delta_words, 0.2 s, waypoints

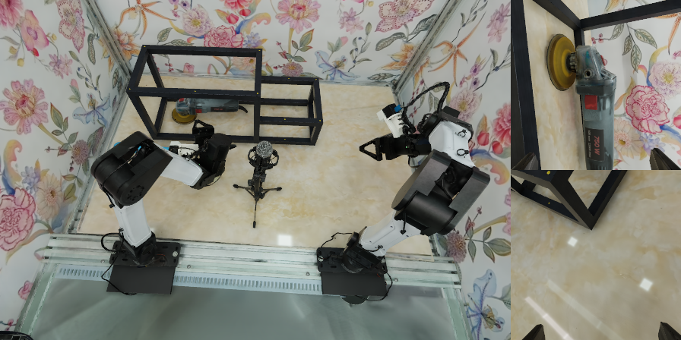R 363 695 464, -54 71 45, 82 31 48, 78. L -185 749 550, -39 23 89, 8 -96 28, 78. Camera 848, 1 88 48, 100 -1 0

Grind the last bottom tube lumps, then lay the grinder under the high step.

R right 0 open 1 L left 3 up 14 near 7 tipaway 3 tipright 2
